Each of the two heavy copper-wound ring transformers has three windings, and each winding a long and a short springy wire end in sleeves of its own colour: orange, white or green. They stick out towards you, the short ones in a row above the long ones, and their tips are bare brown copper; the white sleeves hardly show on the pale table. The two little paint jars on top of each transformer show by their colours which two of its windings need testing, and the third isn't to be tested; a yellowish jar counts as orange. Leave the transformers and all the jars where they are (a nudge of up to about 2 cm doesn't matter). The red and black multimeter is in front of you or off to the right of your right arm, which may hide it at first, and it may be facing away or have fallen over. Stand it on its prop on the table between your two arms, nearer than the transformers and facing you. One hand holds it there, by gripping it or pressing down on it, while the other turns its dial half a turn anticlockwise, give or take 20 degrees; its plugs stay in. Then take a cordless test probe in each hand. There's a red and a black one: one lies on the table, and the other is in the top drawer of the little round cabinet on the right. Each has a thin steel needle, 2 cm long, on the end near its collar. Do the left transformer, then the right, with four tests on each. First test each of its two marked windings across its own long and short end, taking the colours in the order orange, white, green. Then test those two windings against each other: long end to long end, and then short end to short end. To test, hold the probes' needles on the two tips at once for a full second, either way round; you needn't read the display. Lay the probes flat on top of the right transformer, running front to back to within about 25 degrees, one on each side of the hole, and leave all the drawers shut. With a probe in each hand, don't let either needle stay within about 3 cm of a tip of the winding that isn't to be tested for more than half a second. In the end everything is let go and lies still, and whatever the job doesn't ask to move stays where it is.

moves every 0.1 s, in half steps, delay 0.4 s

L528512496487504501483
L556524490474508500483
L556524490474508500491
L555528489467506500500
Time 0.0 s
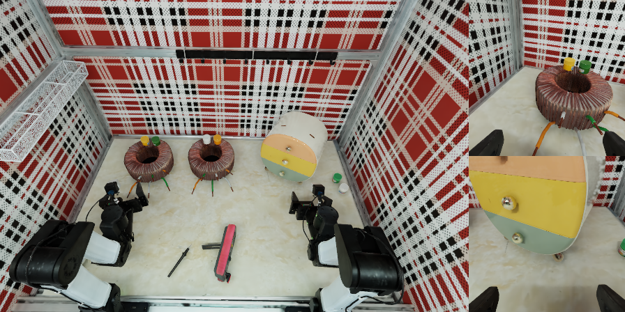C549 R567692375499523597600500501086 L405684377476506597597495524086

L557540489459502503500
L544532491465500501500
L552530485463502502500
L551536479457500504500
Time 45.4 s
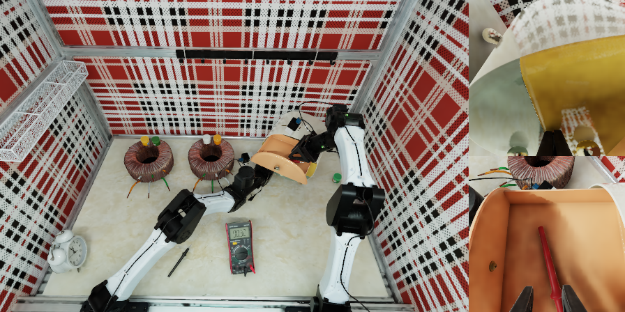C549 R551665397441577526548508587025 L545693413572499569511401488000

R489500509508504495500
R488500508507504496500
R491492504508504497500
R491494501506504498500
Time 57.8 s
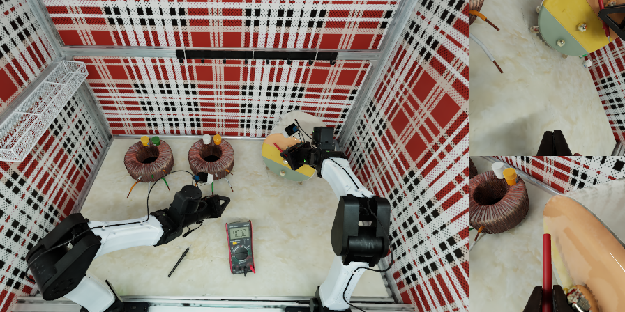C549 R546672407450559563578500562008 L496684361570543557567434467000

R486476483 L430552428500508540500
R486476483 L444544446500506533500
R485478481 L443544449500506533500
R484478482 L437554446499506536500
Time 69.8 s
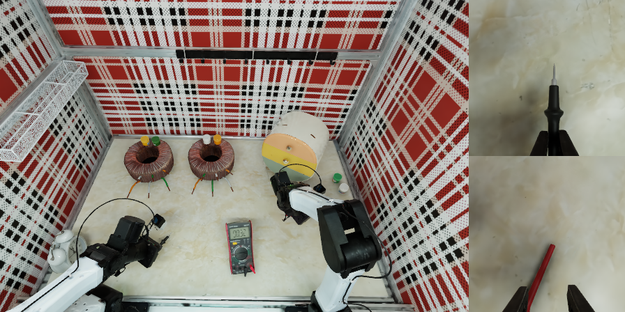C549 R568708365553580528551496414034 L437711333531585543584497445008

R502466522512456497500 L458434582523516502493
R499464529512452497500 L453438578521518503493
R498466527512458497500 L457442573521516503493
R498464527514456496500 L449442576522516505493
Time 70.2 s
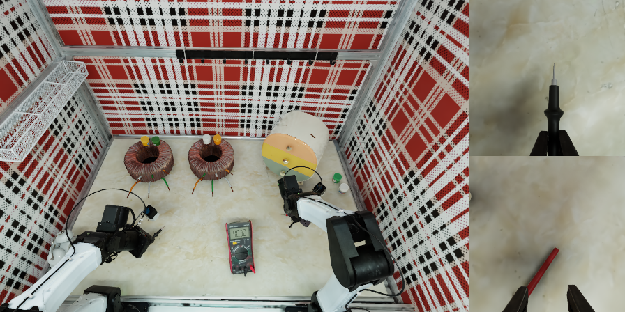C549 R569707365546581537566497425034 L430708339533586540582494443008

R497464528515452497500 L446444575520518506493
R499466524515460497500 L448448571519514507493
R497464525515456497500 L442448573520514509493
R494464528515452497500 L438450570518516510493
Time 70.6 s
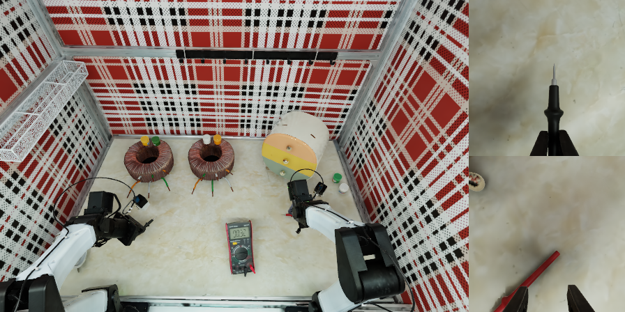C549 R570707365537581545579497439034 L422704345536585538580493440008

R496466524515458497500 L442456566517512508493
R497464525517456496500 L437458569515514509493
R495466525517450496500 L433460567515516509493
R496466524517458496500 L438462563515514509493
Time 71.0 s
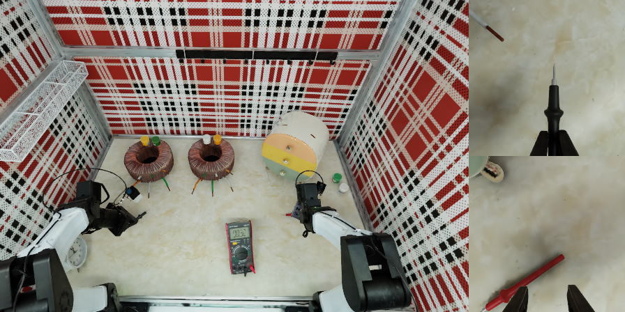C549 R571707365527582551589499455034 L415700351538585536577493436008

R495464525517452496500 L431466563514514510493
R493464526518448498500 L433468559511516510493
R496464524518456498500 L445472555511514510493
R492466522518454495500 L446478549511514510493
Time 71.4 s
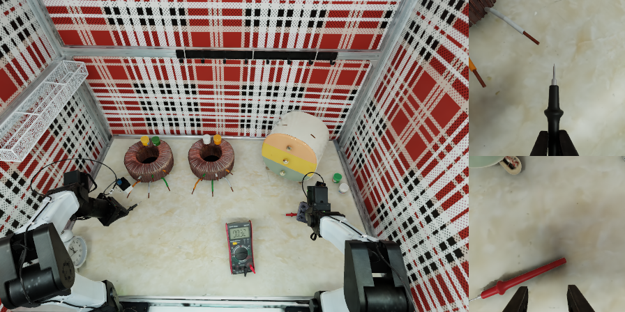C549 R572707365515582555596501472034 L405697358539585535574493433008

R490468521518452495500 L453482542509516511493
R491470520517456496500 L454484544509514511493
R496472519517456496500 L459492540509512511493
R493474519515454497500 L467500533509512511493
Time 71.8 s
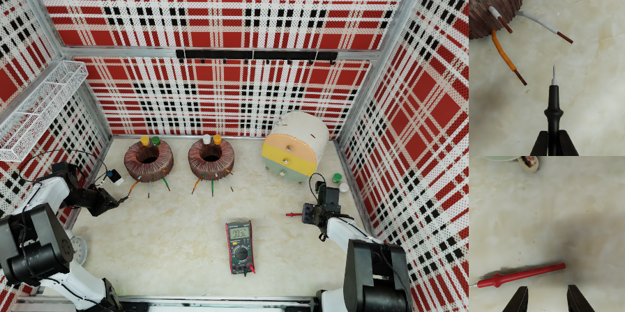C549 R573707365504581558599503490034 L397696364540586533570494429008

R493474519514456496500 L467502530509510511493
R494470520514464496500 L470498531509508511493
R492468522516458495500 L473490532512504511493
R497472521515450497500 L474484531512502511493
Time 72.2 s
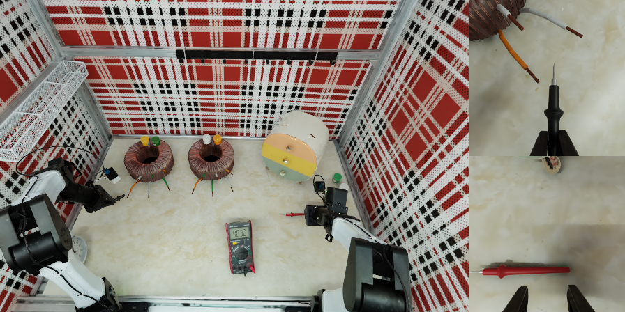C549 R573707365492580559600504508034 L393697367542586529566494425008

R499476517515444497500 L476484530512502511493
R496476517515438497500 L476484530512500511493
R490476511515434497500 L476484530512500511493
R489476509515432497500 L478488526509500511493
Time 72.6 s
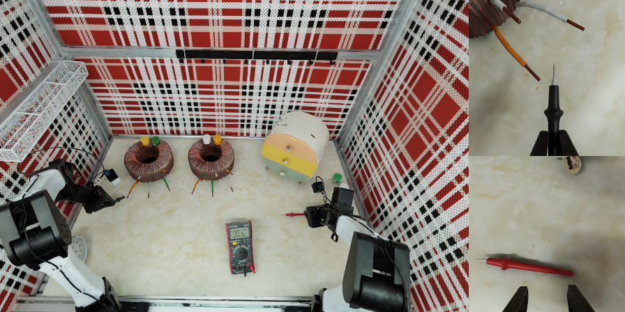C549 R572707365481579558597505525034 L392699367543586527563493423008

R489478505513432499500 L483494518507500507493
R488480500512432500500 L488500510503500505493
R486482497512432500500 L492504505
R487482494511432502500 L497502502
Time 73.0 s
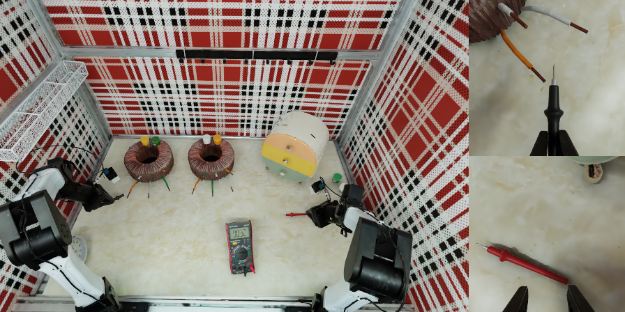C549 R574708367466578553588505548034 L391697369542586529563496422008

R486482490511434502500
R488482489509434503500
R487480487509434503500
R485480484508436505500
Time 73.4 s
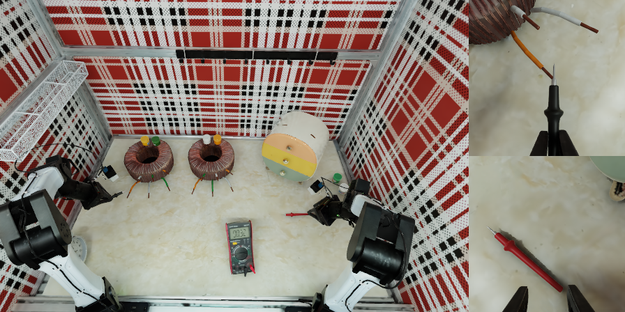C549 R574708368452577542570504572034 L389697370540587531563499422008

R485480481506436506500
R486480478504436507500
R487480480502454506500
R485480476500470504500
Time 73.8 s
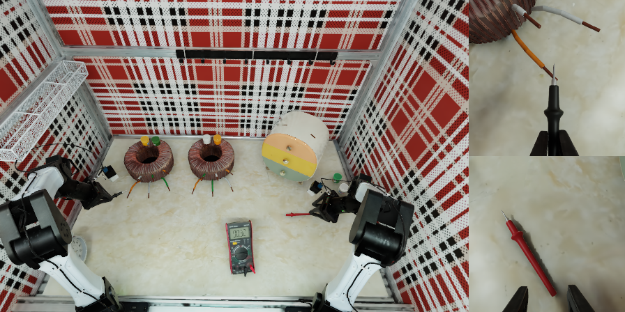C549 R575708369442576528545501589034 L389697371539587531563499422008

R487480475499484503500
R490482485499490503500
R494482490498492501500
R494482490
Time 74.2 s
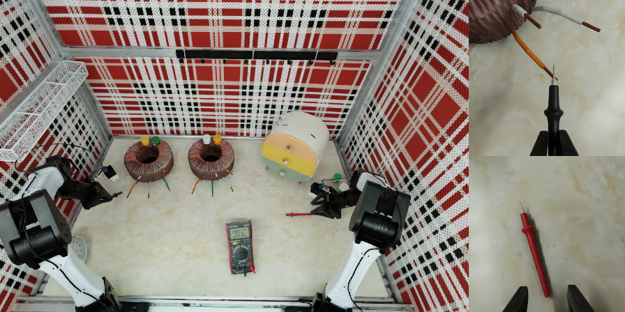C549 R575708369435575515522499598034 L389697371539587531563499422008

R497484495
R498490497
R500492500
R500494500
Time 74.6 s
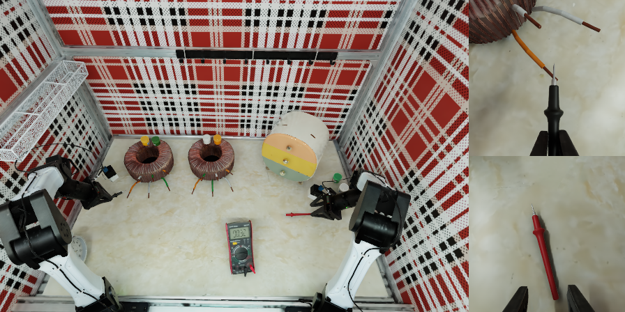C549 R574707367434574512517500598034 L389697371539587531563499422008

R499496503
R499496503
R499496503
R499496503
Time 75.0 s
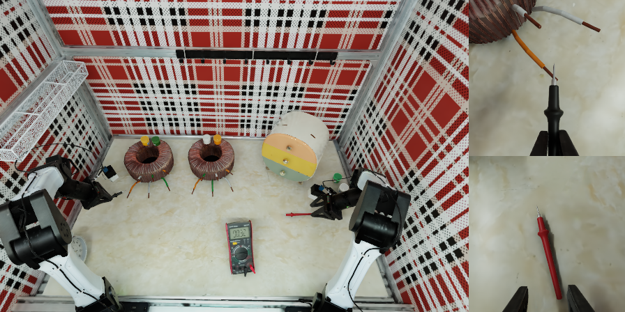C549 R574706366433574510516501599034 L389697371539587531563499422008

R499496503
R499496503
R499498503
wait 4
R493516504502496503500
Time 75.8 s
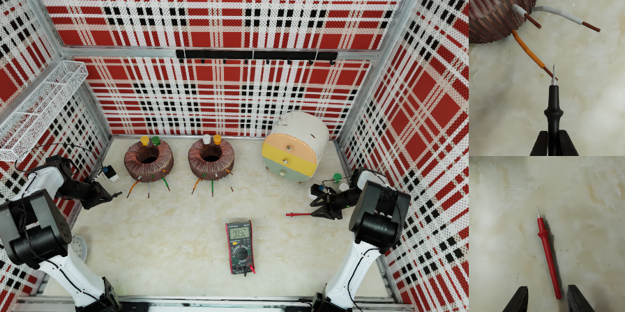C549 R574706366433574510515501599034 L389697371539587531563499422008

R485532507503492508500
R475542506502490511500
R470552505500490512500
R470550505500494512500
R471546502499498510500
R472542497498500508500
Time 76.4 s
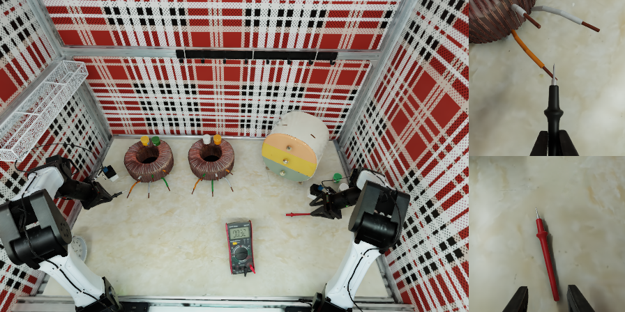C549 R573706367433574510514499599034 L389697370539587531563499422008

R473542496495500508500
R476538496494502509500
R479536497494504509500
R478536492492504510500
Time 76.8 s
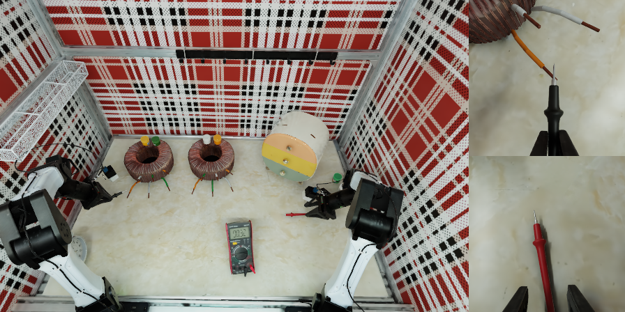C549 R569711368432573509509497600034 L389697370539587531563499422008

R477536491492504510500
R478534492492504510500
R483530492491504508500
R487528491491504508500
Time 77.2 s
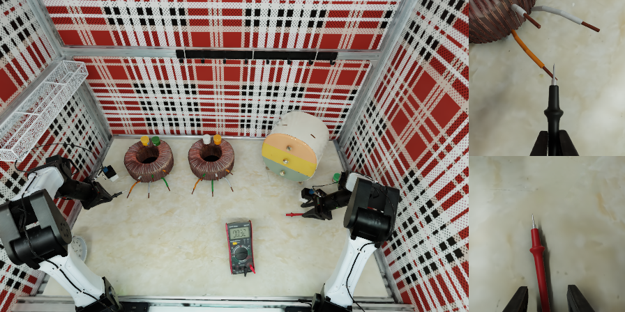C549 R567713369432573509508496600034 L389697370539587531563499422008

R489524490491504508500
R490524488491504508500
R490524488489504509500
R489524486489502509500
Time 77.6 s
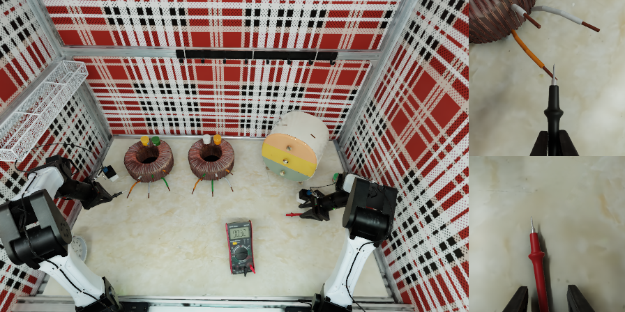C549 R565715369432573509508495600034 L389697370539587531563499422008

R491520489491502508500
R493510493496502505500
R496502498
hold
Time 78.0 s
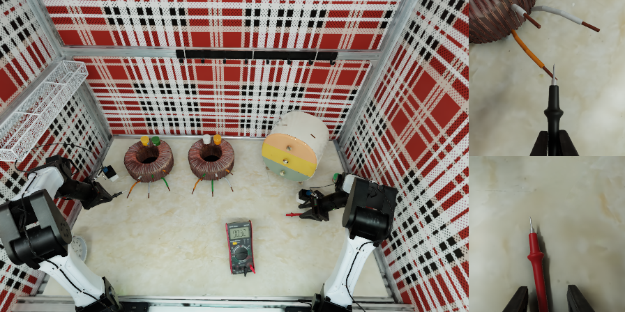C549 R565716369431572509509497600034 L389697370539587531563499422008

hold
hold
hold
hold
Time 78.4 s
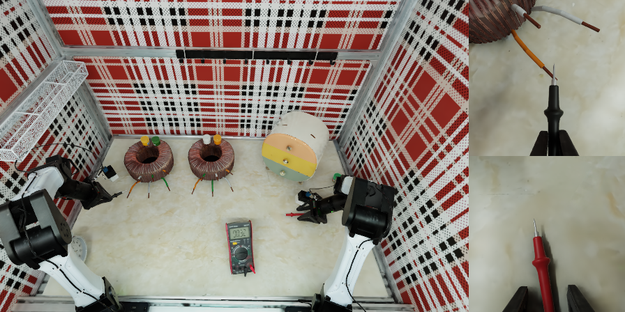C549 R564718368429570508511500599034 L389697370539587531563499422008

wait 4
R503502501499500498466
R503502501499500498466
R503502501501498497487
R503502501501498497493
R503502501501498497493
R503502501501498497493
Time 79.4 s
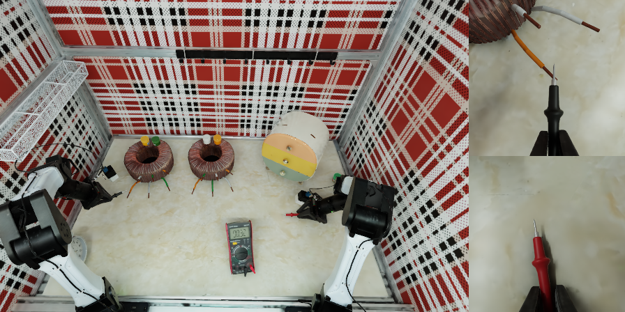C549 R564718368429570508511500599010 L389697370539587531563499422008

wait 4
R501480502
R501460502
R475450495506498498493
R445440488513496499493
R418432484518496503493
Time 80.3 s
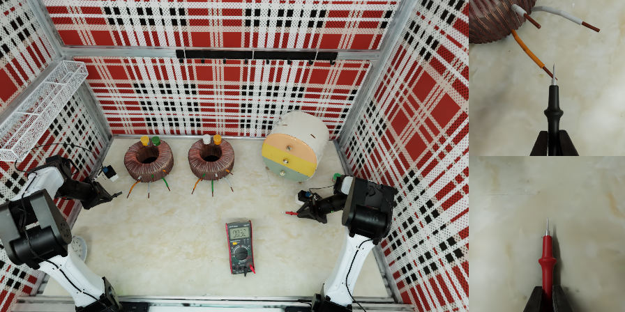C549 R564718368429570507511500599008 L389697370539587531563499422008

R432442491515500505493
R436450503516504506493
R431454511516504506493
R417448511516502506493
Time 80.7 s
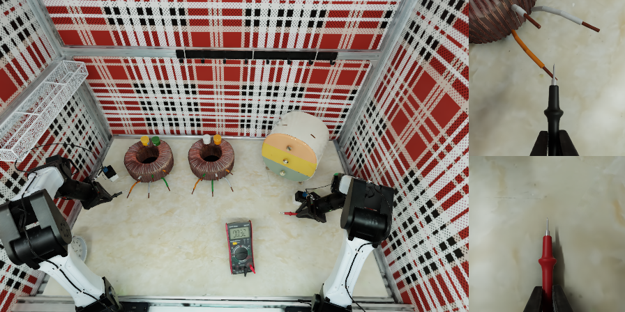C549 R560715366433574506506497600008 L389697370539587531563499422008

R432450513514502507493
R435450518514504507493
R433454517512506507493
R419450519513504506493
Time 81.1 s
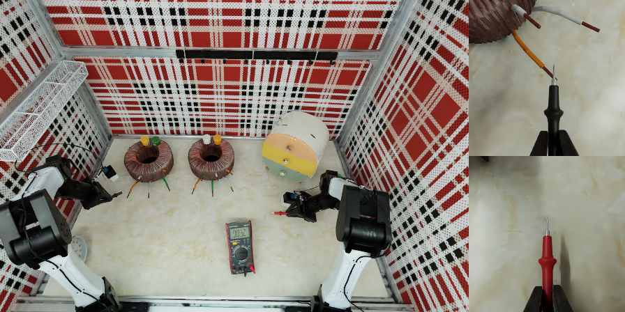C549 R549710365434575509502490599008 L389697370539587531563499422008

R430454514513502509493
R435452520513504509493
R432456524513504509493
R421452529514502507493
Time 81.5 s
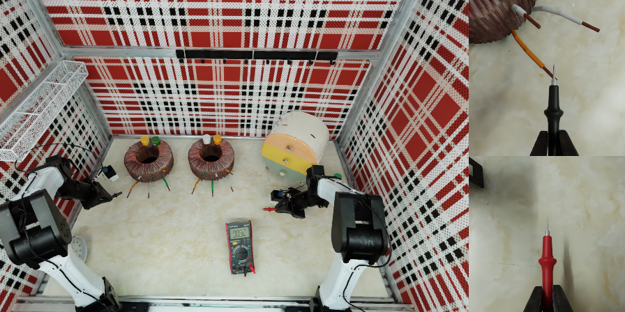C549 R539706367436576512499483599008 L389697370539587531563499422008

R432450524514500507493
R433442533517502508493
R432438542519504507493
R418434546522502508493
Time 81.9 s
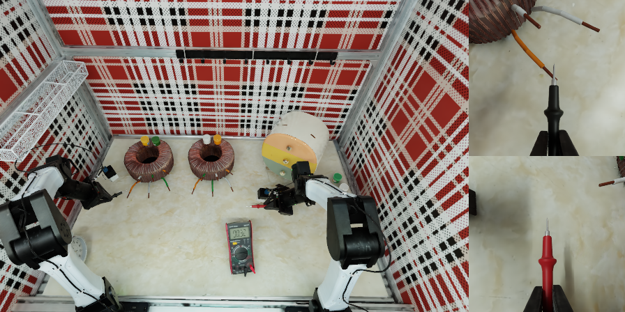C549 R528703368437576514497479598008 L389697371539587531563499422008

R431442537517500508493
R435448539515500509493
R432454542513502509493
R418456546514500507493
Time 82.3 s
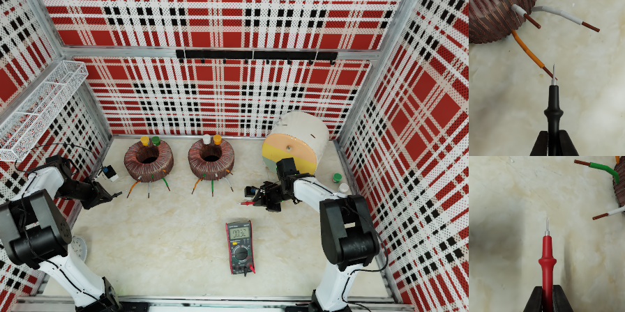C549 R518701371438577517495474596008 L389697371539587531563499422008

R431462533510498508493
R433462536510498508493
R433462540512500507493
R418460543513498506493
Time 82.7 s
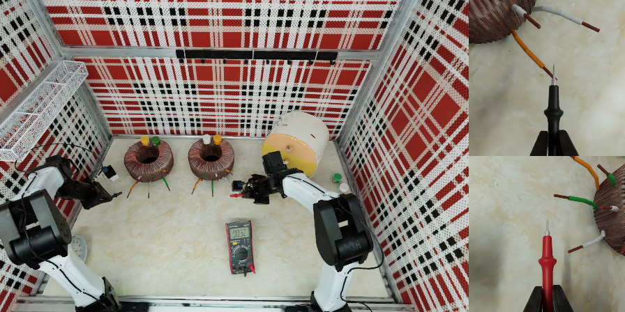C549 R507695376439576522493467594008 L389697371539587531563499422008

R431464530510498508493
R433464533512498507493
R432464539512498507493
R419462547513496506493
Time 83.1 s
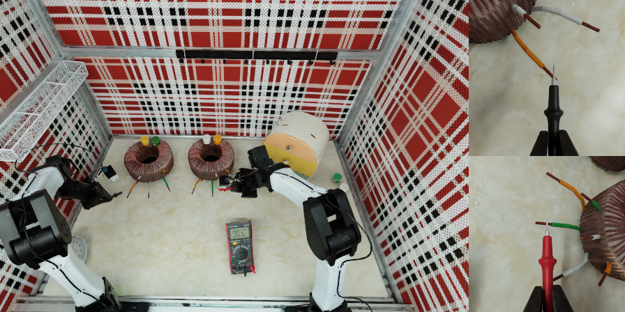C549 R497693381440576525490462592008 L389697371539587531563499422008

R434468530509496506493
R437470528509496506493
R437472531509496503493
R420468542512496504493
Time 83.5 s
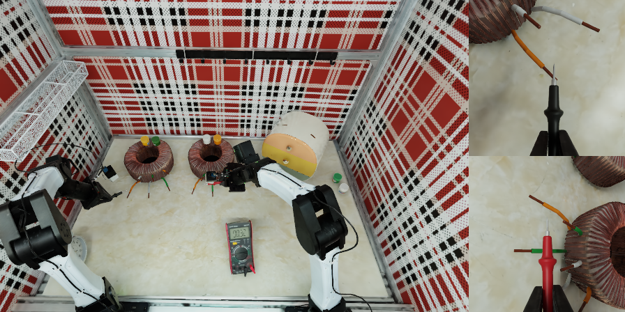C549 R486690386440575529488456589008 L389697371539587531563499422008

R435472528510496505493
R436476527509494503493
R437478531511494502493
R424474544516492502493
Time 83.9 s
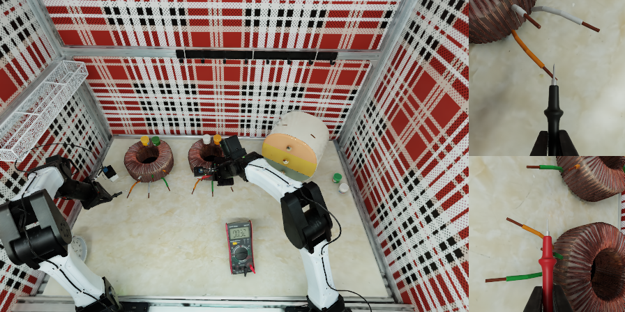C549 R476688392441574532485450586008 L389697371539587531563499422008

R445482526511492502493
R451488517513492501493
R459490517512492500493
R452484526516490502493
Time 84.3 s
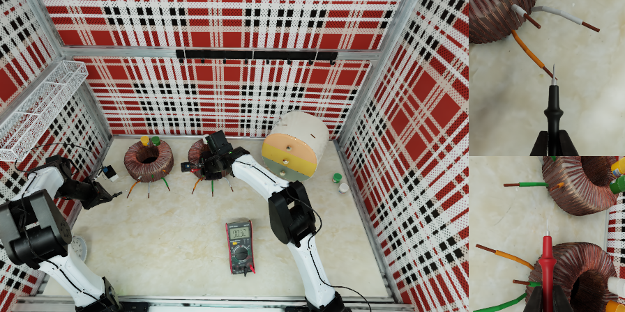C549 R466686398441572536483445582008 L389697371539587531563499422008

R453484523516490502493
R469490511510490501493
R475494506508492502493
R482498505508492502493
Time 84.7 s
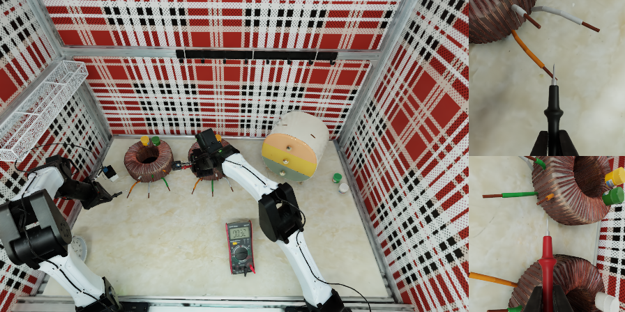C549 R458686402442571540480440578008 L389697371539587531563499422008

R481498507509492503493
R478498507510492505493
R475496509512492507493
R473492510513492509493
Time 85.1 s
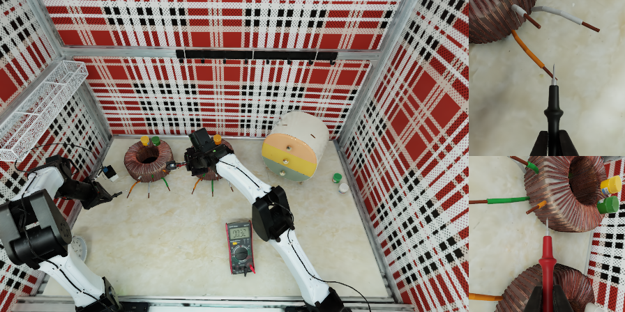C549 R454687405443571542477437574008 L389697371539587531563499422008

R475496509510492508493
R478498507507492507493
R482496505505492508493
R483488506505494508493
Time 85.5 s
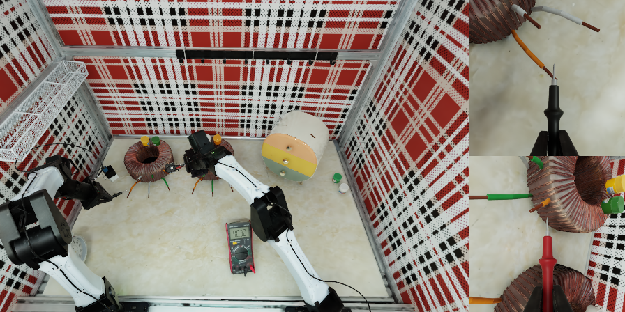C549 R453689405444571543474436572008 L389697371539587531563499422008

R482480505506494510493
R484480505506494510493
R483482504505494511493
R488486500503494508493
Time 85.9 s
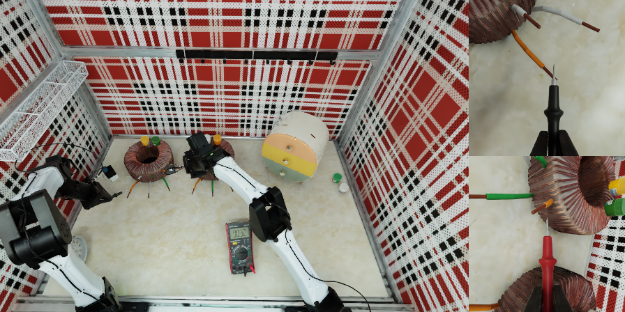C549 R453691405444571543473435571008 L389697371539587531563499422008

R493492497500496504493
R498498497
hold
hold
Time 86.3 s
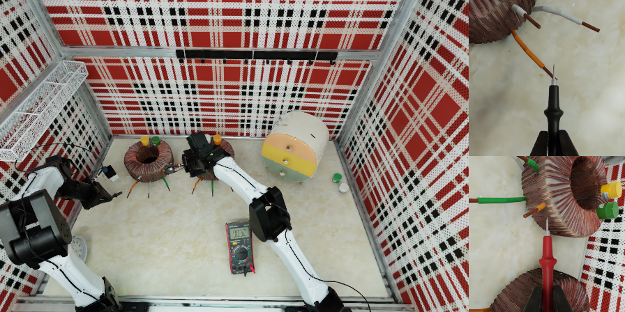C549 R451690406442568545474432569008 L389697371539587531563499422008

hold
hold
hold
R503496501
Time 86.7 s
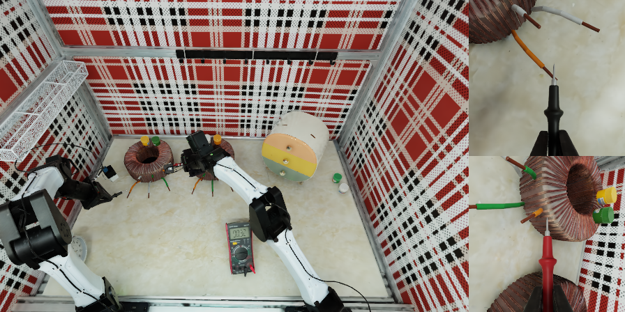C549 R450689406440567544474432568008 L389697371539587531563499422008

R503496501
R503496501
R503496501
R497500499 L498506501499500503493
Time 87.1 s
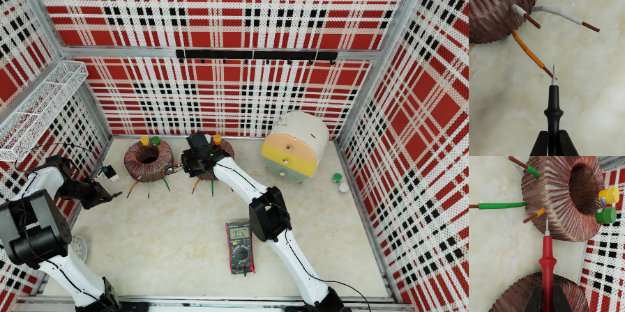C549 R450690406440567544474432568008 L389697371539587531563499422008

R494502499 L499512503
R492504498 L498518504498500504493
R489508498 L495524503496500505493
R486510497 L494530502494500506493
R486510497 L494532502493500504493
R488510500 L494532499492500505493
R492510503 L493532497492498505493
R494510506 L495532496491498504493
R494512506 L495530496492498503493
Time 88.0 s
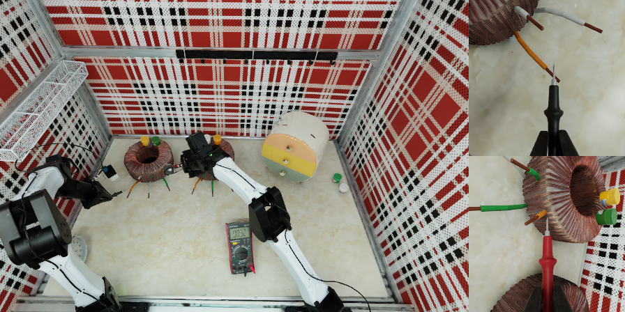C549 R449690405440567543473432568008 L388697371538587532562501422008

R494510506 L494530494492498503493
R495510503 L496528493491498501493
R497504502 L498522494493498500493
L500512496
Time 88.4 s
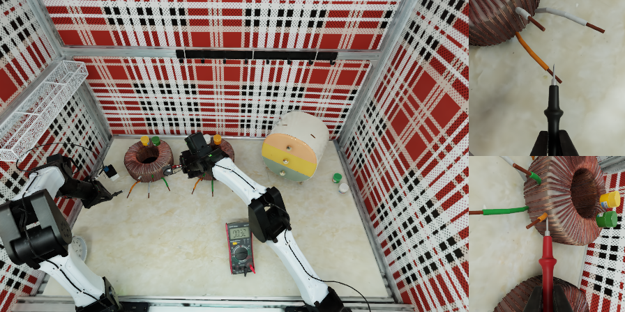C549 R449690405440567543473432568008 L388697372538587532562502422008

L501504497
hold
hold
hold
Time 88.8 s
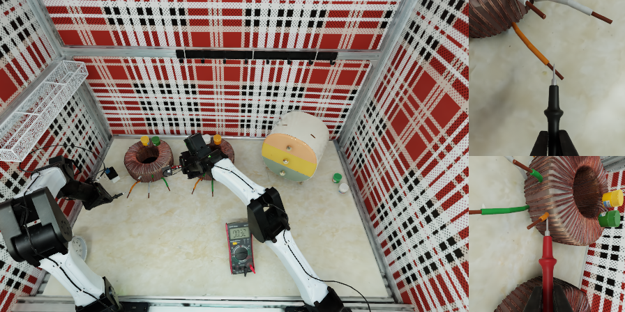C549 R448691405440567544473432568008 L388700371537588529563500422008

R500512500 L503510501
R500522500 L503518501
R500530500 L503524501
R502528496 L501516502
